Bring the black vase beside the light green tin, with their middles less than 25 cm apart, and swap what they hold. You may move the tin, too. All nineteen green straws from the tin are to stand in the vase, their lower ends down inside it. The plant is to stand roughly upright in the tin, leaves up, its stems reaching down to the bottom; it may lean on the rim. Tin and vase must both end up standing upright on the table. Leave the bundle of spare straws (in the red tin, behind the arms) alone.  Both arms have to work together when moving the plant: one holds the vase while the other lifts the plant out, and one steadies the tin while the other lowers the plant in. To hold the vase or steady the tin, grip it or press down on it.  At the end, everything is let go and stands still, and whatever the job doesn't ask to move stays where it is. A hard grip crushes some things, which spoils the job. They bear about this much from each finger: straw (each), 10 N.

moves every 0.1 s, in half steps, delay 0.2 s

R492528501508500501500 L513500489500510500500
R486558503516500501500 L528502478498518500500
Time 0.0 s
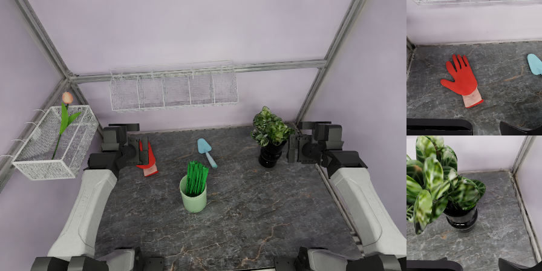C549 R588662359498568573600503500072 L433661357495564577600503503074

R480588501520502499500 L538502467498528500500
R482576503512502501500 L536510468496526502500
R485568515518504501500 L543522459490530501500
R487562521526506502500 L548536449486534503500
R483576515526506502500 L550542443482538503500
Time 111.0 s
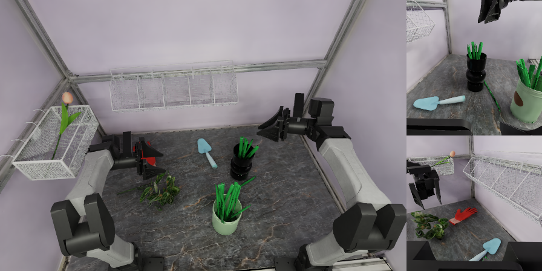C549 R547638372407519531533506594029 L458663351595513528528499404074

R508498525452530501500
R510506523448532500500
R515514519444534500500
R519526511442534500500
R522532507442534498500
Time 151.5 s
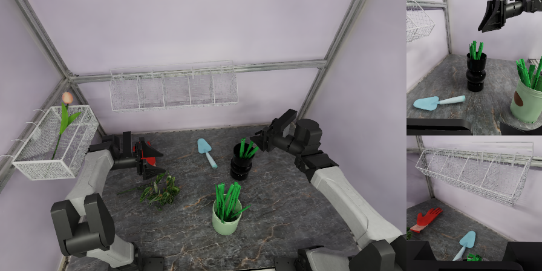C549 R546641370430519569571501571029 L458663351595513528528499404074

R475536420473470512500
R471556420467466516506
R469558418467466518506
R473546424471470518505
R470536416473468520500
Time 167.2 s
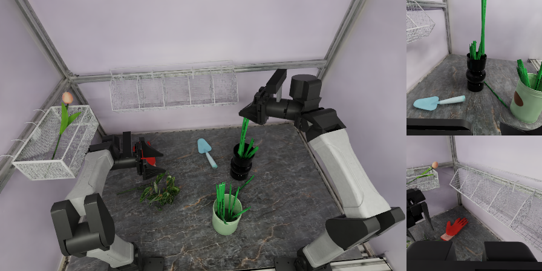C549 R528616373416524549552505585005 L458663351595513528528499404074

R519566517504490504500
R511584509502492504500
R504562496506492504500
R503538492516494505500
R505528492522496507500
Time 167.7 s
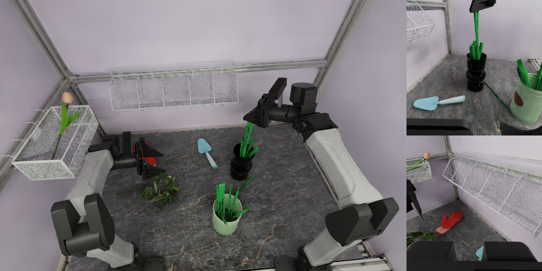C549 R533631379416527547551510586005 L458663351595513528528499404074

R505534492522496507500
R504540496518496507500
R504546502516496507500
R504550500514496505500
R506548498512498505500
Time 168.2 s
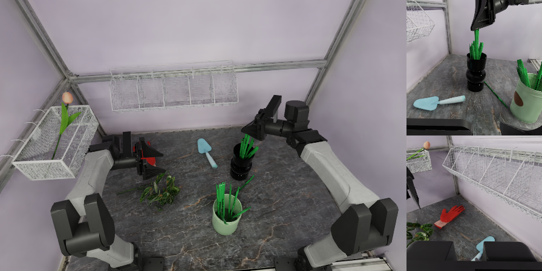C549 R533647378415525546549508587005 L458663351595513528528499404074

R506542498514498505500
R506530498514498505500
R506520498514498505500
R506504498510498505500
R506504494506498504500
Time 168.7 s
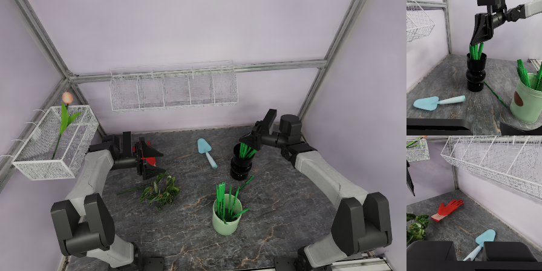C549 R533659379415524547549506587005 L458663351595513528528499404074

R509504493
R509504493
R509504493
R509504493498500502522
R509504493498500502522
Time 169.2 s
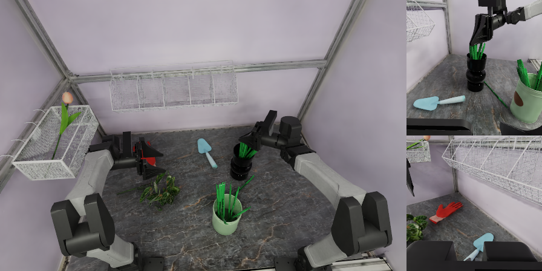C549 R533659379414521547548503587005 L458663351595513528528499404074

R507504492498500502513
R502502494
R498502494
R496502496
R498502498
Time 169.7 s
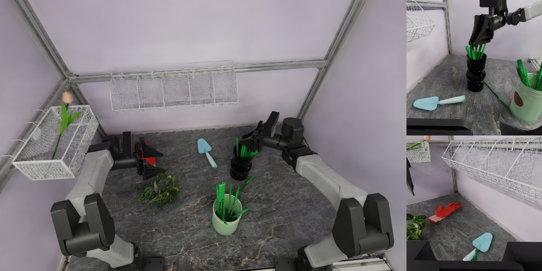C549 R534659379414520547549502587028 L458663351595513528528499404074

R498502498
hold
hold
hold
R506482494
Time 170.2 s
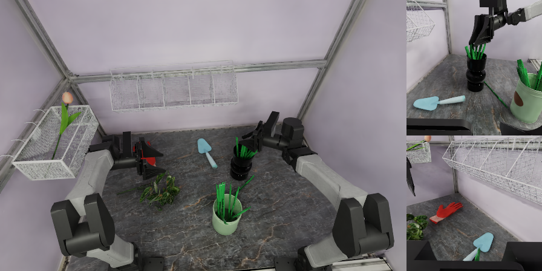C549 R534659378414520547549503587028 L458663351595513528528499404074

R513462491
R529434482
R542406477
R558380470
R565372460506498498500
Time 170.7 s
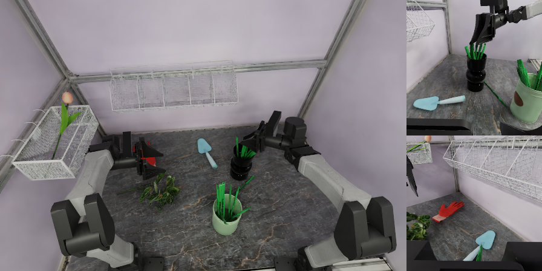C549 R536657376414521547549507587028 L458663351595513528528499404074

R546412467504496496500
R522456475502494496500
R503496486496494496500
R498506494496494496500
hold
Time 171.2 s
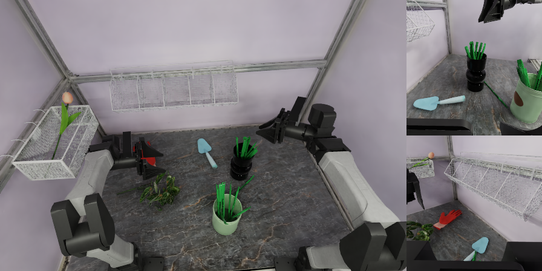C549 R546639372414519548550505587028 L458663351595513528528499404074

R500494504
R499490508506498498500
R499492508
R499498508
R499502508
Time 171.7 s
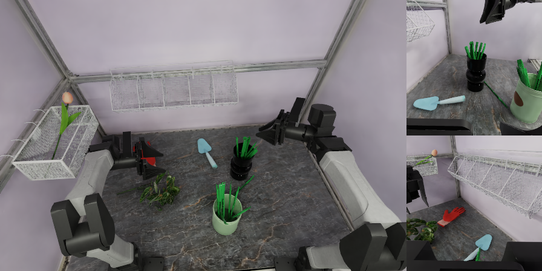C549 R546638371414520547548505587028 L458663351595513528528499404074

R500500506
R500496504
R500494504
R500494502
R500494502
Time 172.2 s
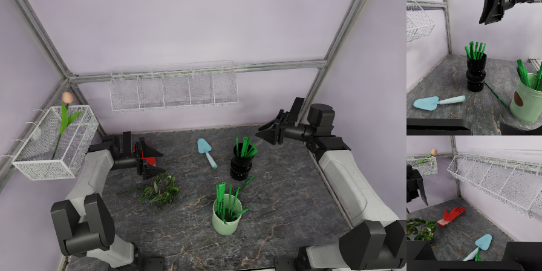C549 R546639371414520546548505587028 L458663351595513528528499404074

R500494502
R500496502
hold
hold
hold
hold
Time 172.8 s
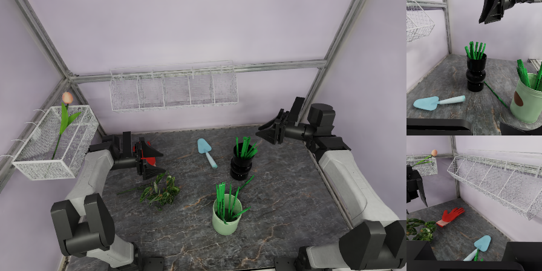C549 R546639372414520547548504588028 L458663351595513528528499404074

R513512491484508499500
R523524482470516498500
R534538472456522497500
R540550465446528496500
R545554459442530496500
R545554453440532496500
R545552451440532496500
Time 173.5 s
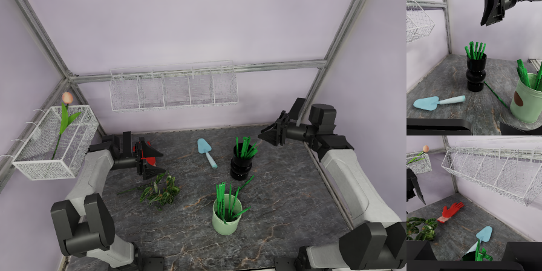C549 R550643369418529550556518581028 L458663351595513528528499404074

R546550449440532496500
R545550453438532496500
R543552457438532498500
R538558467438534502500
R538566472436536504500
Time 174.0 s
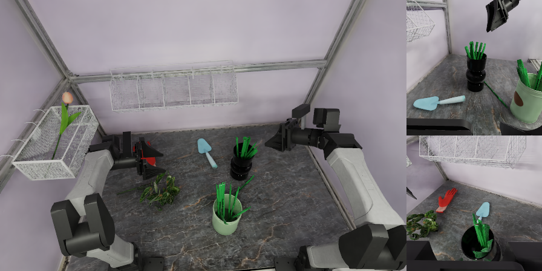C549 R557648364427545552568537563028 L458663351595513528528499404074

R533568480435536506500
R531560488439536508500
R526552496443536510500
R524548500447538512500
R522546505447540512500
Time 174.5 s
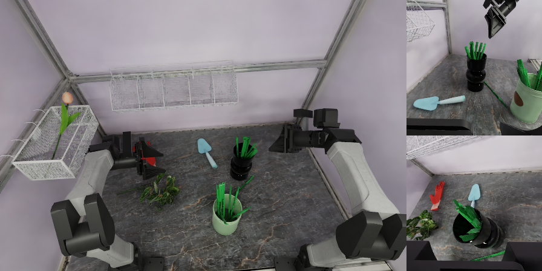C549 R562657363433557549574554539028 L458663351595513528528499404074

R521546511449540515500
R521544515449542515495
R521546517449542515495
R517546515449542515500
R515544513449540513500
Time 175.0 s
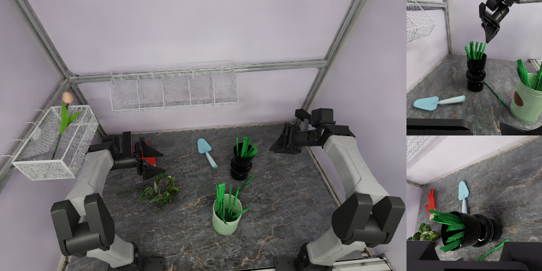C549 R565665368438564546573568504020 L458663351595513528528499404074

R513546509447540510500
R512546507447540508500
R508550501446540504500
R506554496444540500500
R503556490442538496500
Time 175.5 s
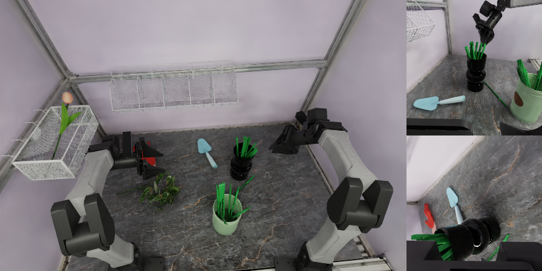C549 R566671372442569543567570476021 L458663351595513528528499404074

R499558486442536494500
R489560479440534492500
R486562475439532488500
R486562471439532486500
R488562469439532484500
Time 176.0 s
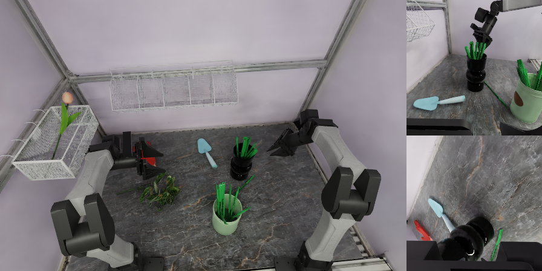C549 R566679374451581533559559445021 L458663351595513528528499404074

R490562467439532484500
R490562467437530482500
R490560465439530482500
R488558463441528482500
R489556459445526482500
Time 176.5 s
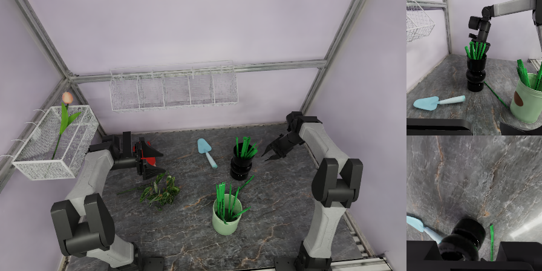C549 R563690374461591512551532420021 L458663351595513528528499404074

R490554463449524485500
R494540466461518487500
R496536470471512490500
R496530472479508491500
R494532472480506493500
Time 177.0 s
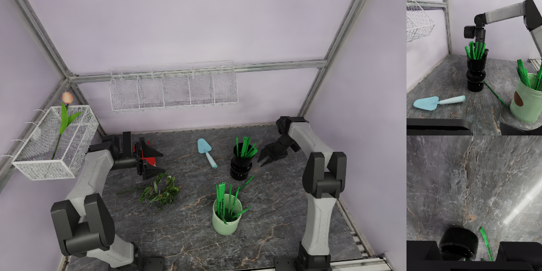C549 R560698372467594497543512410021 L458663351595513528528499404074

R494538470480504493500
R496542468480504493500
R496546470480504493500
R496546474482504493500
R495544478484502493500
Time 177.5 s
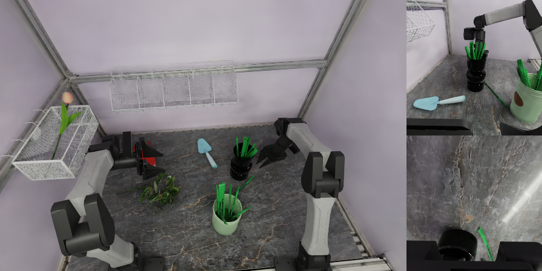C549 R559700370468595494541508409021 L458663351595513528528499404074

R497538478486502495500
R499532480488502495500
R501528480488502495500
R501524480488502495500
R501524480488502495500
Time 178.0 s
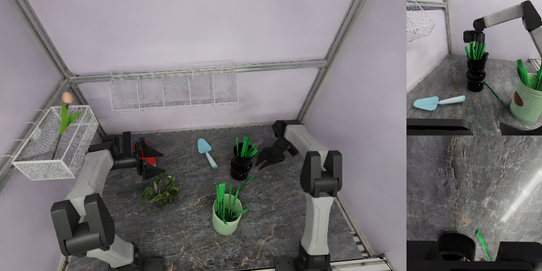C549 R558702370468595493540506409021 L458663351595513528528499404074

R501524480488502495500
R501520482490500495500
R501514488492500495500
R501506492
R500502494
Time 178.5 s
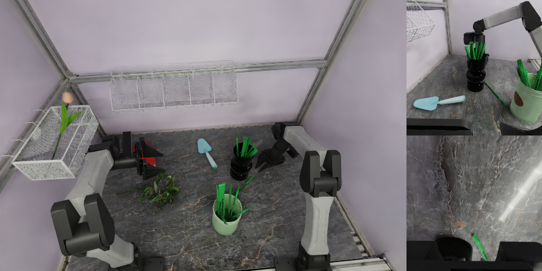C549 R558705368470595489540502408021 L458663351595513528528499404074

R502500496
R500498496
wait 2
R494508498
R490520495500502502500
R485530491
R482532497
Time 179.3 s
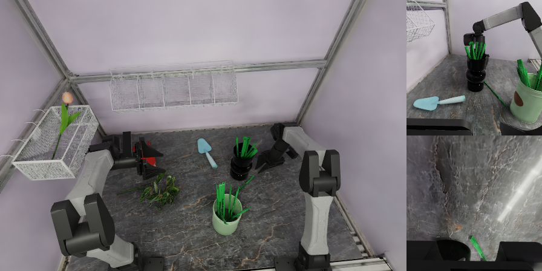C549 R558707366471595486539499408021 L458663351595513528528499404074

R480528505508504505500
R481522513510504505500
R483514515510504505500
R487502519512504505500
R487502515510504505500
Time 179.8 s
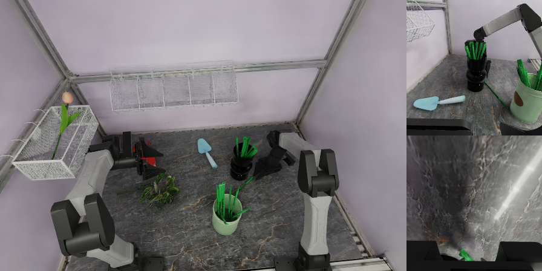C549 R556714363472594484538496408021 L458663351595513528528499404074

R485504511508502507500
R483504509508502507500
R483508509508502507500
R485510507508502505500
R488508505506500502500
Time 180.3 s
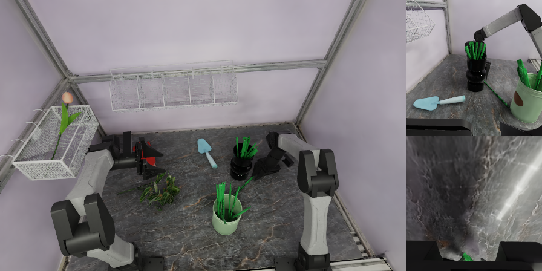C549 R555716364470594486537498407021 L458663351595513528528499404074

R491500507506500502500
R489500507506500502500
R489500507506500502500
R489500507506500502500
R489500507506500502500
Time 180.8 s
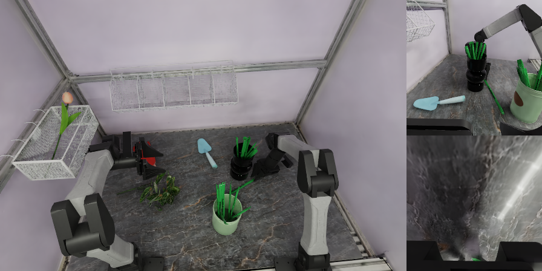C549 R554716363470594486536498407021 L458663351595513528528499404074

R491500507506500502500
R491500507506500502500
R491500507506500502487
R489500507506500502487
R492500505506500502493
R496500496
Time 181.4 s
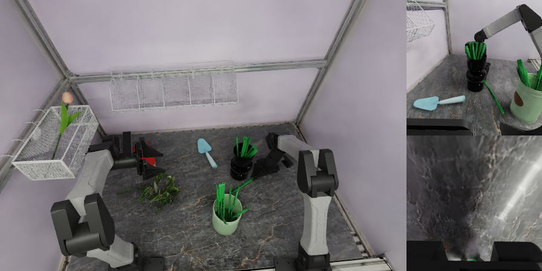C549 R554717364469594487536499407010 L458663351595513528528499404074

R496500496
R496500496
R496500496
R496500496
R496500496
R496500496
R496500496
R496500496
R496500496500498500508
R496500496500498500508
R496500498500498500496
